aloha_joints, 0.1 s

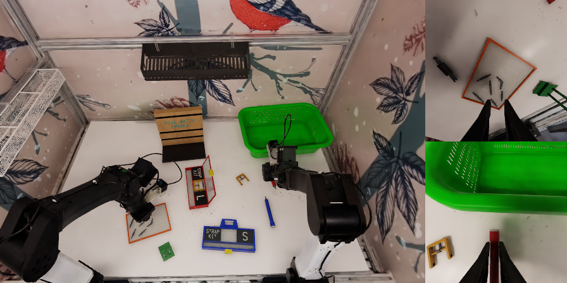R joints 0 101 47 5 -6 -5, 422 -287 41, 64 11 -76, 14 -99 -2, 13. L joints -28 89 56 -56 2 15, 224 181 64, -2 -4 -100, -68 -73 4, 22. Camera -116 -58 876, 63 0 -77, -2 -100 -1
[-0.485, 1.561, 0.969, -0.970, 0.040, 0.266, 0.25, 0.003, 1.764, 0.829, 0.083, -0.106, -0.088, 0.14]

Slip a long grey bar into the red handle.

[-0.474, 1.548, 0.935, -0.959, -0.003, 0.260, 0.23, 0.003, 1.764, 0.829, 0.083, -0.106, -0.088, 0.00]
